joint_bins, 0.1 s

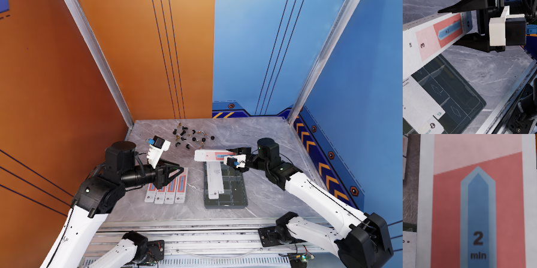R joints 21 59 42 -7 -27 -62, 288 -108 234, 59 71 -38, 68 -18 71, 48. L joints -28 53 72 -51 37 -9, 172 99 361, 33 -84 -43, -73 -51 44, 27. Camera -123 35 847, 67 -4 -74, -10 -99 -3

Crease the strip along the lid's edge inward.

128 130 130 127 126 126 94 124 129 127 132 125 126 70
